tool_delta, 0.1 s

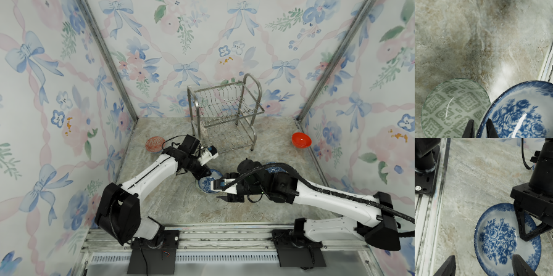R 52 651 266, -73 65 19, 0 -27 96, 55. L 8 720 371, 60 79 9, 50 -29 -82, 12. Camera 877, 0 78 63, 100 -1 0

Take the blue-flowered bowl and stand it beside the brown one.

R500500500500500500501 L518502489500507501488
